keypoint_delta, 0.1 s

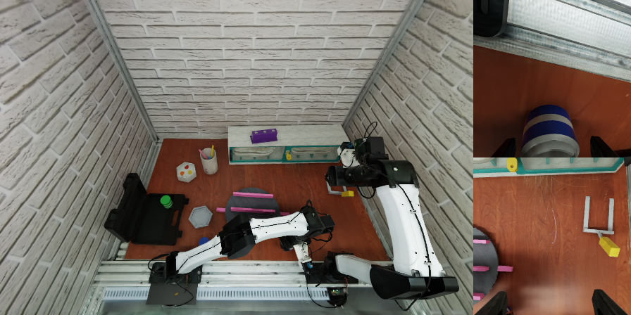R 369 587 379, 0 87 49, 100 0 0, 70. L 220 843 218, -8 100 -2, -96 -8 -26, 63. Camera 879, 0 78 63, 100 0 0

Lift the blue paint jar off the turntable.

R500500500495500499504500499 L501506501514508502523495505
